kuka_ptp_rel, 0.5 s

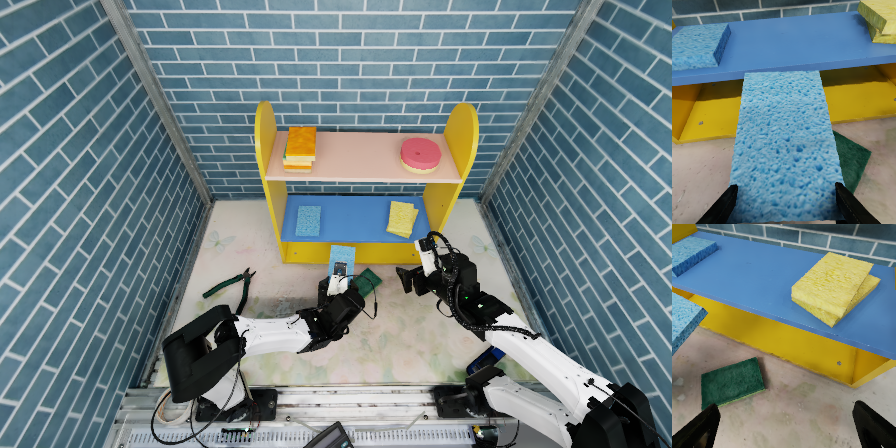R joints 24 58 35 -7 1 0, 309 -168 189, 80 33 -50, 39 -92 1, 93. L joints -60 89 40 14 -47 -26, 291 39 134, 91 -12 -40, -14 -99 -3, 64. Camera -118 59 894, 63 -1 -77, -1 -100 0

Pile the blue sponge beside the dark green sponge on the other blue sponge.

R: PTP_REL {A1 0.11, A2 0.08, A3 0.19, A4 -0.26, A5 0.43, A6 0.07}
R: GRIP(93.2)
L: PTP_REL {A1 0.01, A2 0.18, A3 -0.05, A4 0.40, A5 -0.19, A6 -0.02}
L: GRIP(39.9)
